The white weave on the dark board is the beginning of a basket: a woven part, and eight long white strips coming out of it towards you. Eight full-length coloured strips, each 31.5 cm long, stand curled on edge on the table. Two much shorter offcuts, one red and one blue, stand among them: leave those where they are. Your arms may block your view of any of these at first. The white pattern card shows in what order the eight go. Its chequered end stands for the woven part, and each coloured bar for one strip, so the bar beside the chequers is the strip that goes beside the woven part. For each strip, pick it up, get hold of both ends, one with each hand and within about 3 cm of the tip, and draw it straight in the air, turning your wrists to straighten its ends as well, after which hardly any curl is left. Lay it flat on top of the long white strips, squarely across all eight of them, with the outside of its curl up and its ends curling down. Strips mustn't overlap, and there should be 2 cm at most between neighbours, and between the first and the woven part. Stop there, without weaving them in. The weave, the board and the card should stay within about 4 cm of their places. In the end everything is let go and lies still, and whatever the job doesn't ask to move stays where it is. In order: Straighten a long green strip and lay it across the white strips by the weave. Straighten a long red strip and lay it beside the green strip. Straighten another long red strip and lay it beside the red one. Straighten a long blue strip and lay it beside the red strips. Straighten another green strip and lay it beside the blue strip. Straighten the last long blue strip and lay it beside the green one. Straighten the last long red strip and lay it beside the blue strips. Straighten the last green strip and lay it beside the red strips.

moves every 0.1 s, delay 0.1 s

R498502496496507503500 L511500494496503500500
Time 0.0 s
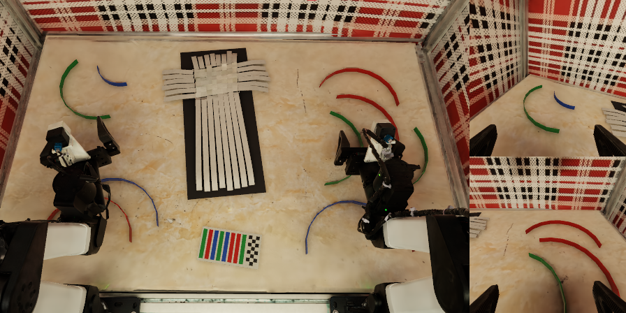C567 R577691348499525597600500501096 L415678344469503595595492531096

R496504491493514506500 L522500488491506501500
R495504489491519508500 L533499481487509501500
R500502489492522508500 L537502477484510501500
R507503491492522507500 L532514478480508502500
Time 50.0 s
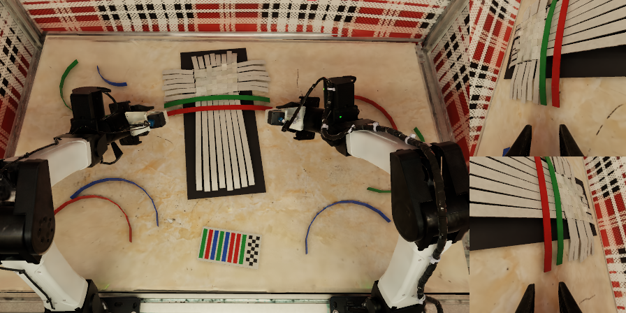C567 R531701365438559551513444582026 L448701362553557562524561424026

R499477478493518507500 L475499463489488493500
R498477479495517506500 L476498465491489493500
R498474480496518507500 L475496465491489493500
R499475479495519507500 L475495465491489492500
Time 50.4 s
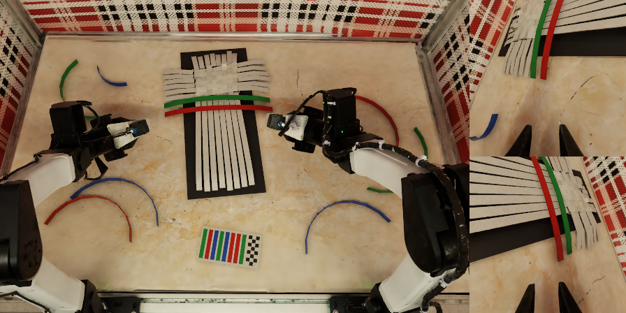C567 R530698357443561554527451583026 L439701353549561563535552422026

R500479480495518507500 L478497466492490493500
R500478479494519507500 L478498464491489492500
R501479476493520507500 L477499463490489492500
R501482477493518506500 L479500465491490492500
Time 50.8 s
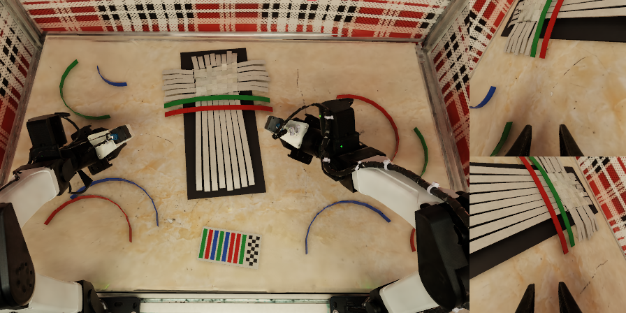C567 R529694349449563559542458581026 L430700344544563564547544424026

R502483475493519506505 L479500463491490492500
R503484474492520507505 L480501461490490492500
R504487475492519506500 L482502463490491492500
R503485474492519506500 L481501462490491492500
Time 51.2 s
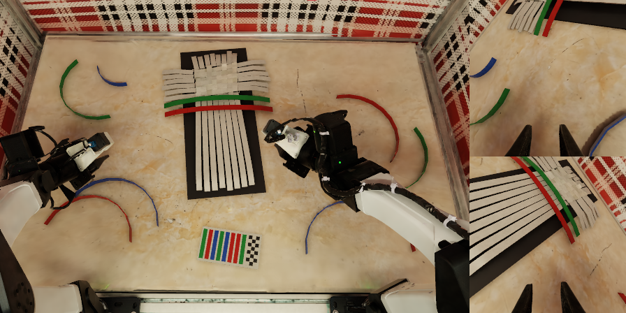C567 R528690340454565561555467577030 L421699336539566564559536428026

R504485474492521506500 L481503459490491492500
R505488475492519506500 L485503461490492492500
R506488473492520506500 L485503460490493492500
R507489472491521506500 L485503460490493491500
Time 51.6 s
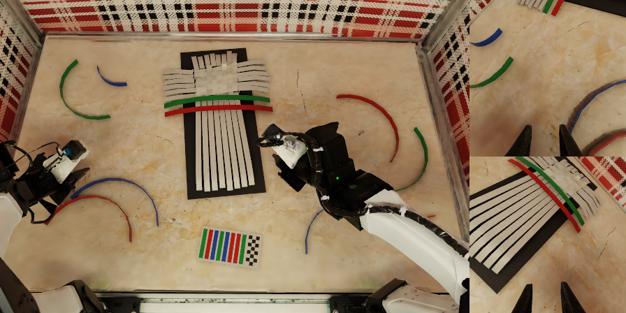C567 R527686332460568562567475570030 L412699326536569563569525433026

R506490473492520505500 L486502463491493492500
R506488473492521506500 L485501465492493493500
R507487473492522506500 L484500466493493493500
R506485476494520506500 L484500469494493494500
